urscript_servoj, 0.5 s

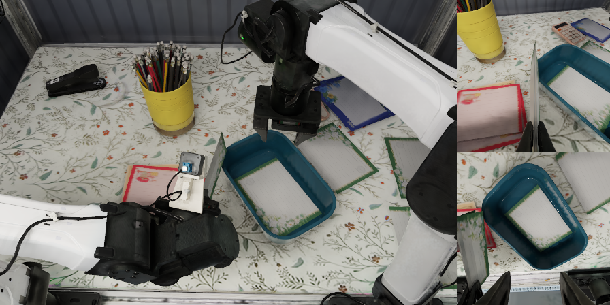R joints 35 100 99 -87 0 43, 259 -117 201, 1 2 -100, -12 -99 -2, 51. L joints -83 82 45 -22 -55 -55, 174 22 141, 84 -19 -51, -22 -98 1, 4. Camera -129 -41 704, 57 3 -82, 2 -100 -2
servoj([0.6148, 1.7536, 1.7275, -1.5180, 0.0037, 0.7485]) # right
rq_move(110) # right
servoj([-1.4474, 1.4316, 0.7813, -0.3911, -0.9537, -0.9537]) # left
rq_move(244) # left

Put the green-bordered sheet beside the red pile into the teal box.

servoj([0.6069, 1.7845, 1.7284, -1.5237, 0.0136, 0.7570]) # right
rq_move(111) # right
servoj([-1.5190, 1.7435, 1.1177, -0.5698, -1.0574, -1.1304]) # left
rq_move(255) # left
